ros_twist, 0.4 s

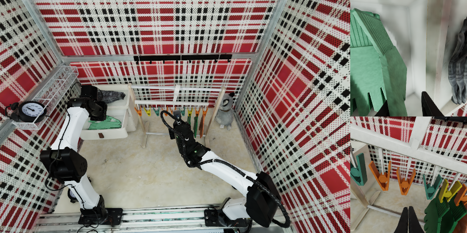R 371 -64 302, 97 19 -18, 21 -97 11, 0. L 460 352 253, 55 9 -83, 84 -4 55, 32. Camera -122 -62 885, 67 1 -75, 1 -100 0

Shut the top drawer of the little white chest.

right_twist: {linear: {x: -0.042, y: 0.101, z: -0.036}, angular: {x: -0.38, y: -0.09, z: 0.25}}
right_gripper: {position: 0.000}
left_twist: {linear: {x: -0.057, y: -0.015, z: 0.093}, angular: {x: 0.01, y: -0.21, z: -0.01}}
left_gripper: {position: 0.032}
